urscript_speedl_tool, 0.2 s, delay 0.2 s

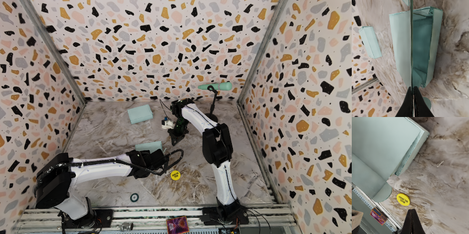R 0 741 460, -28 91 -29, 66 41 63, 0. L -149 755 384, -17 73 66, 14 68 -72, 1. Camera 858, 1 75 66, 100 -1 0

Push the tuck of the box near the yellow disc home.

speedl(in_tool([0.012, -0.025, 0.017, -0.06, 0.00, 0.02]), a=5) # right
rq_move(255) # right
speedl(in_tool([-0.001, 0.021, 0.011, 0.10, 0.02, -0.01]), a=5) # left
rq_move(255) # left
